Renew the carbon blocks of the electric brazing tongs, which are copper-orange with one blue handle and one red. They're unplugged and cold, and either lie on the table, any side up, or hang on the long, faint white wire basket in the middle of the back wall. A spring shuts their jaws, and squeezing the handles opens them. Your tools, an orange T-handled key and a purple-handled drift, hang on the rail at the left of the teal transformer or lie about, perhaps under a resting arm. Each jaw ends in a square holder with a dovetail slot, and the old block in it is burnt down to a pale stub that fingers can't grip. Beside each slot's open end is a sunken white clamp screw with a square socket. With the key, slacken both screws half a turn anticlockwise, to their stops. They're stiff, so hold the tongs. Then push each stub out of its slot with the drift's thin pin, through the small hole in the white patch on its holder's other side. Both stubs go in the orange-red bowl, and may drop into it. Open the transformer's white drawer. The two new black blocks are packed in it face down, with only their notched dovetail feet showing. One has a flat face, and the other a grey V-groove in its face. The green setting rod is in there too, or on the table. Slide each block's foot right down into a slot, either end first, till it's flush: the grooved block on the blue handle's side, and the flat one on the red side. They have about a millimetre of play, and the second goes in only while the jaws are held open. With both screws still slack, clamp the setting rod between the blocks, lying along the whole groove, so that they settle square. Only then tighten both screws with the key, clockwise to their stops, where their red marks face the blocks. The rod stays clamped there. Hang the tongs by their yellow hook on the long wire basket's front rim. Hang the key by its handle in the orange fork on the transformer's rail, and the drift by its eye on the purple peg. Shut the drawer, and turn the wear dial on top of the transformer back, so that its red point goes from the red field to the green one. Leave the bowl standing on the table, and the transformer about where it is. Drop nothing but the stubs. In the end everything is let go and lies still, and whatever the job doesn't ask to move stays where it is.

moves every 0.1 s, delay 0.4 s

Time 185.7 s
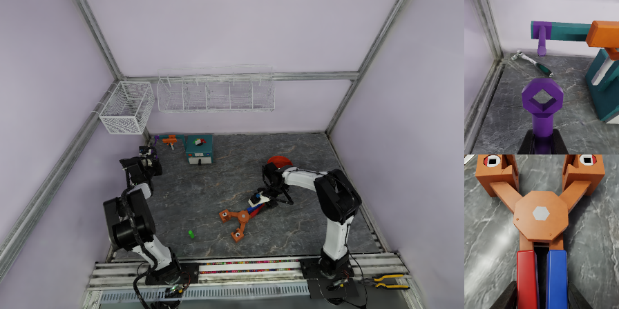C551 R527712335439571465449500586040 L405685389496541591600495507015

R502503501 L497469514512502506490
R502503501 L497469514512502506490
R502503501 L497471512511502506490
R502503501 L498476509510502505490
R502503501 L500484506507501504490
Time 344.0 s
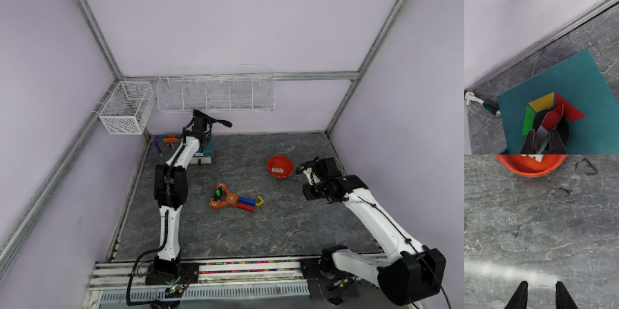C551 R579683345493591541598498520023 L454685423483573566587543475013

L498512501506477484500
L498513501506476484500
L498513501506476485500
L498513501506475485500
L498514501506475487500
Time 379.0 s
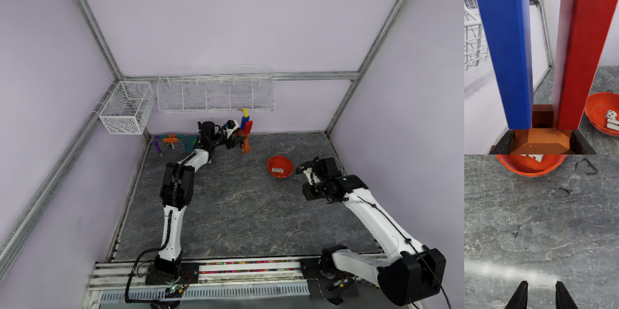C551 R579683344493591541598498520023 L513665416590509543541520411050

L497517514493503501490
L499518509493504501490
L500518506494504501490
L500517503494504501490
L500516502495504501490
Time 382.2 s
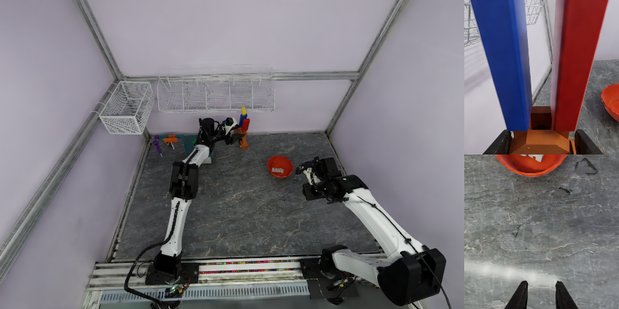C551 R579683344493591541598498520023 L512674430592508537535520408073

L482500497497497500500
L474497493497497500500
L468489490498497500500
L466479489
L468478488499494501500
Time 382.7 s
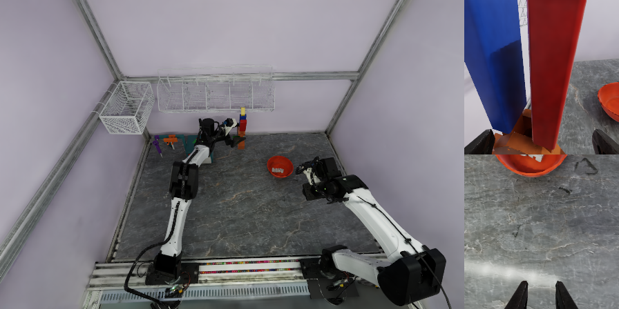C551 R579683344493591541598498520023 L511675429593509536534520408089

L470484487497490502500
L471492486492484503500
L470498489489479505500
L468501492488476506500
L465503494486473506500
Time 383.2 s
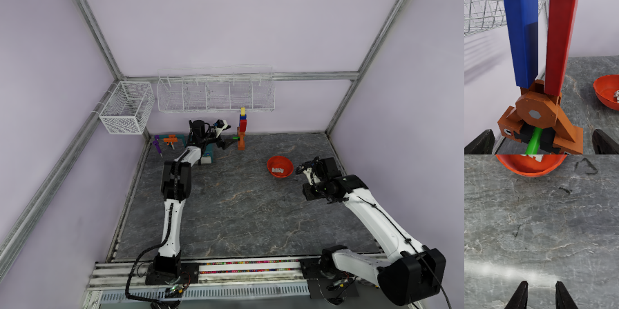C551 R579683344493591541598498520023 L499674425592511539537517409089

L462508494485472506500
L461511493483471507500
L460513492482471506500
L459514491481470506500
L458515490481470506500
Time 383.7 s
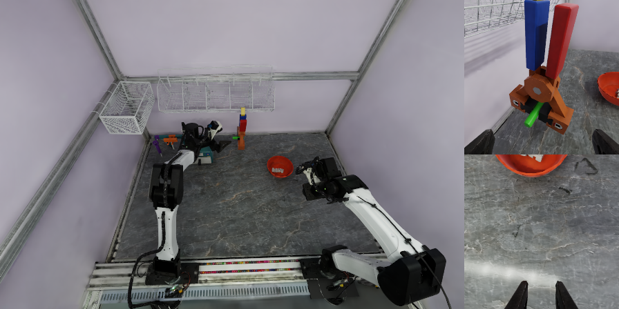C551 R579683344493591541598498520023 L490672419581520555553511416089

L458516489481470506500
L457517487481470506500
L456518485481470506500
L457519485481470506500
L459519485482472506500
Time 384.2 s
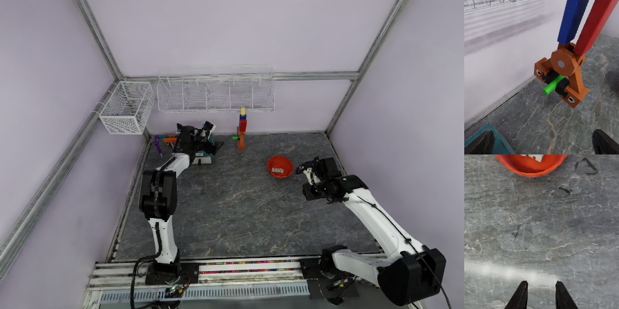C551 R579683344493591541598498520023 L478673415561535571574505433089

L466518486485477504500
L474521488488481503500
L480523491490485502500
L484522492492488502500
L488520494493490501500
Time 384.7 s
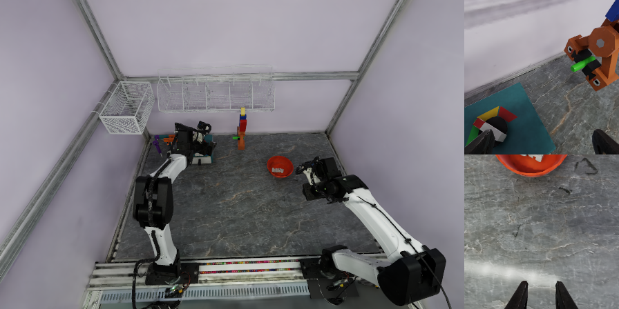C551 R579683344493591541598498520023 L467675411538550578590502456089

L491520495494492501500
L493522495495493501500
L495524496495494501500
L496526497495494501500
L496522498496495500500
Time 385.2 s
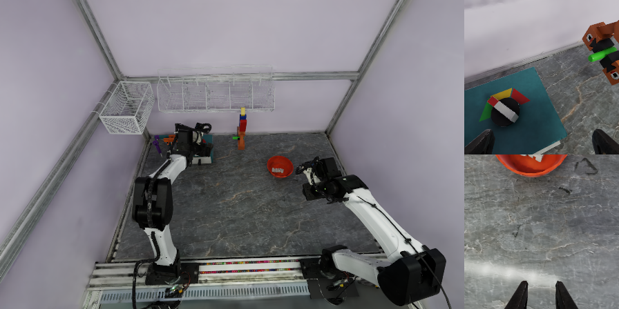C551 R579683344493591541598498520023 L463678410528555578594501465089

L495521498496495500500
L495521498496495500500
L496520498496495500500
L497520497496495500500
L496520497495495500500
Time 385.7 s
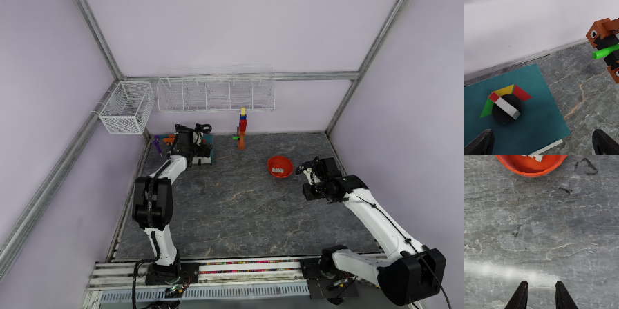C551 R579683344493591541598498520023 L462680410527556578594502466089

L496517497496495500500
L498510499497497500500
L499503499
hold
hold
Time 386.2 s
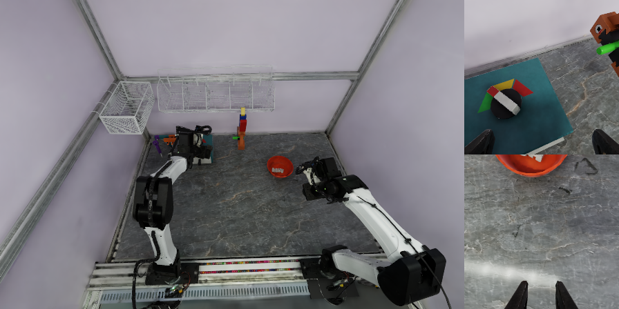C551 R579683344493591541598498520023 L462683409525558578595501469089

hold
hold
L503502503
L505506506
L506508509
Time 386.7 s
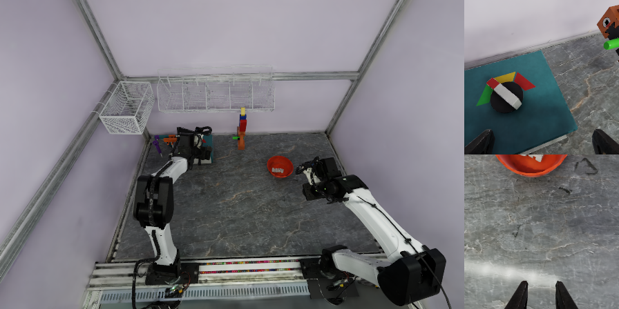C551 R579683344493591541598498520023 L461685409523559577596500471089

L506506512
L506498515503500500500
L506492516505500500500
L506492514504500500500
L506492513503500500500
L505492513
L505493512
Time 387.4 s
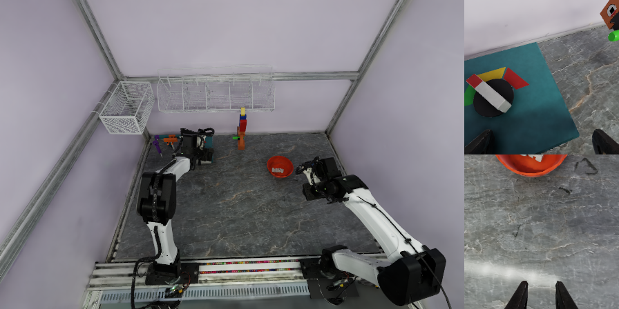C551 R579683344493591541598498520023 L463690410524562575595500470089

L504494510
L504495509
L505494509
L507494510
L507494510
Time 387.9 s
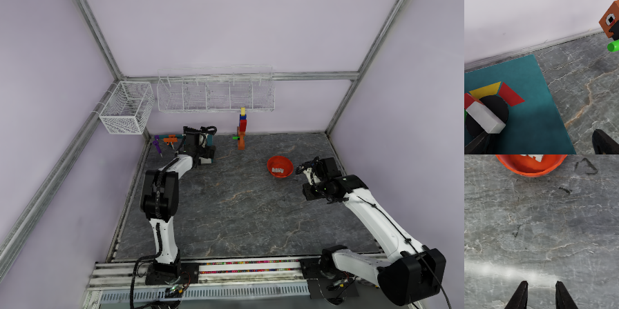C551 R579683344493591541598498520023 L465690414523560576595501470089

L506494510503502499500
L506494509504502499500
L506495509504502499500
L504494506504502499500
L502494504504503499500
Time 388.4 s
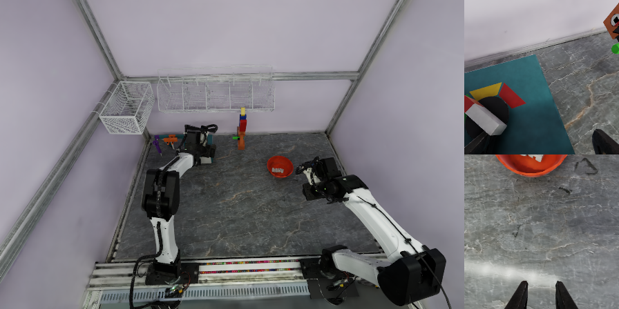C551 R579683344493591541598498520023 L465690415522562575596500472089

L499492499504503499500
L496491495504503499500
L494486486504503499500
L492480478503503500500
L491473467503502500500
L492470460503502500500
L495472463503502500500
L497474462503502500500
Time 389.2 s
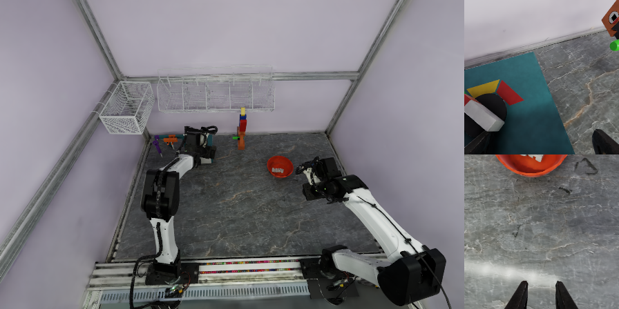C551 R579683344493591541598498520023 L465690413522561576596500471089

L498480462
L499485460
L499486472
L499487477
L500490479
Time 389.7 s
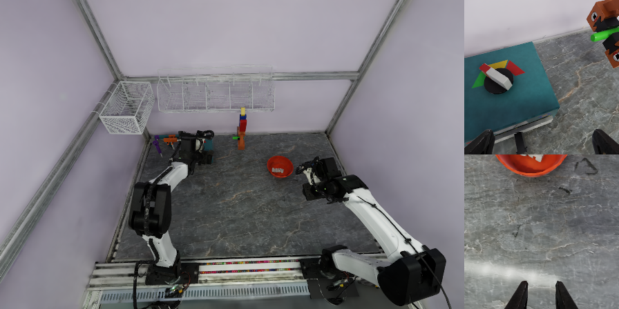C551 R579683344493591541598498520023 L463683400523560577596500472089

L500493477
L500491479
L499491482
L498493484
L498494484
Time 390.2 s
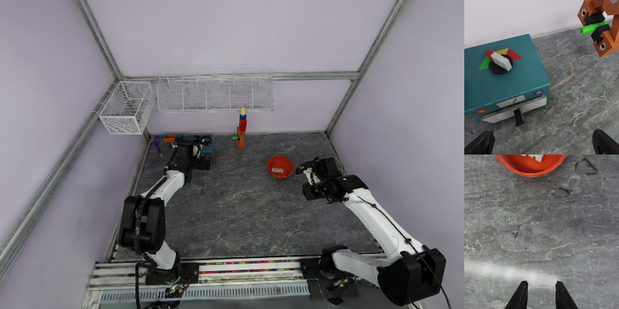C551 R579683344493591541598498520023 L463680390523559577596501471089

L499495485
L499494485
L499495487
L499496490
L499497492
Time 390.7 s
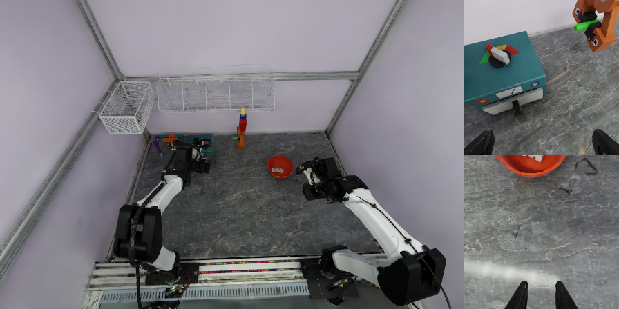C551 R579683344493591541598498520023 L463678385523559577596501470089

L499497493
L498497493
L498497494
L499497495
L499498497
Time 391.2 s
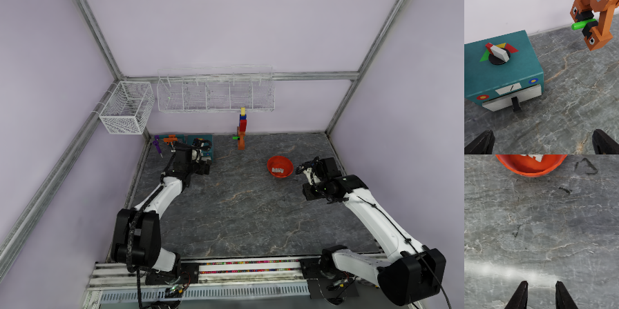C551 R579683344493591541598498520023 L463677383523559577595501470089

hold
hold
hold
hold
hold
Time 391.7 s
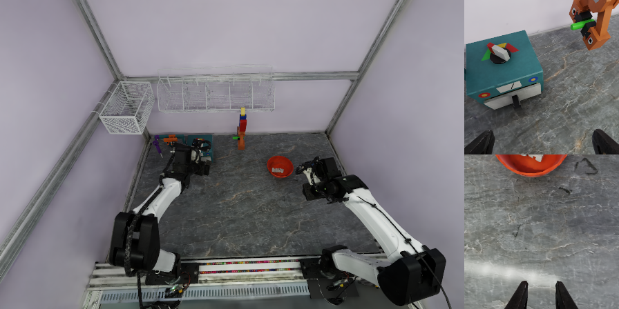C551 R579683344493591541598498520023 L463676382523559577595501470089

L500500509497492499460
L499501517494485498460
L500501525493478497460
L498502531492474497480
L494505530492471498489
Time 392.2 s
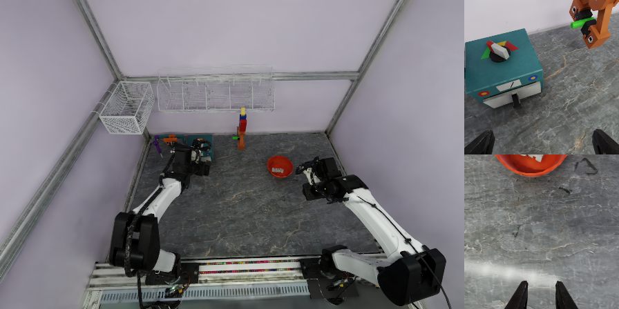C551 R579683344493591541598498520023 L463677381523560577596501471080

L492506529493469499500
L491506528495468499500
L491506527496467500500
L490507528498467501500
L489507527499467502500
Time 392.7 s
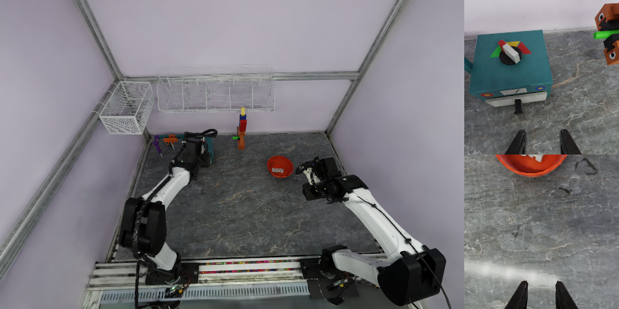C551 R579683344493591541598498520023 L465677390507565576600497494031

L489508526501467503500
L488508526502467504500
L488508525504468505500
L488508524505469506500
L485511518504475506500
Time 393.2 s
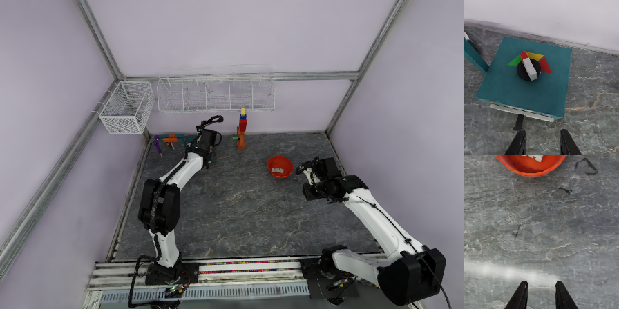C551 R579683344493591541598498520023 L465677402481567572596497529031

L484513514503480506500
L481515509500487505500
L483515510500492504500
L483515510499495504500
L482515512499495504500
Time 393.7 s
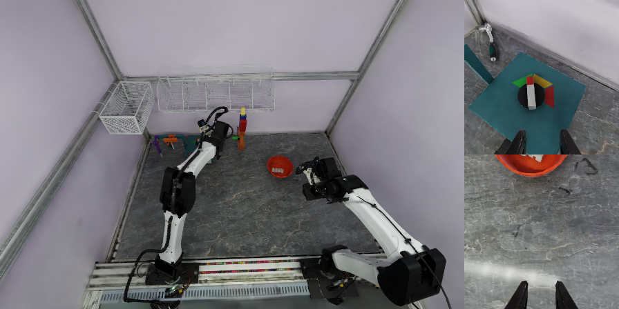C551 R579683344493591541598498520023 L464679413457561567582496557031

L483515514499496503500
L485515515500497503500
L489511511500498503500
L490510511500499503500
L491511511500499503500
